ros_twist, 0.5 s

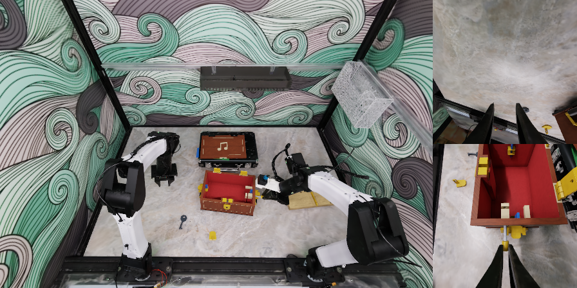R 249 -154 93, 8 61 -79, 99 -13 -1, 10. L 310 270 87, -16 16 -97, 23 -95 -20, 34. Camera -139 40 871, 65 1 -76, 0 -100 0

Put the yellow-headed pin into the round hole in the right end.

right_twist: {linear: {x: 0.004, y: 0.020, z: 0.000}, angular: {x: -0.02, y: 0.00, z: 0.01}}
right_gripper: {position: 0.000}
left_twist: {linear: {x: 0.000, y: 0.000, z: 0.000}, angular: {x: 0.00, y: 0.00, z: 0.00}}
left_gripper: {position: 0.035}
